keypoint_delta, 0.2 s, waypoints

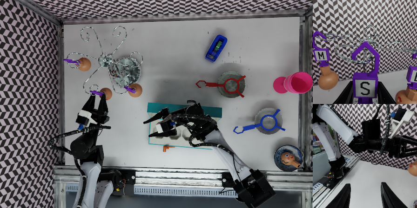R -105 815 -109, -94 0 -35, -35 -4 94, 45. L -288 792 11, 27 -14 95, 96 0 -27, 31. Camera 1071, -10 99 -2, 100 10 0

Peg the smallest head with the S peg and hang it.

R580489464484580560515582559 L501511500468498508529498491
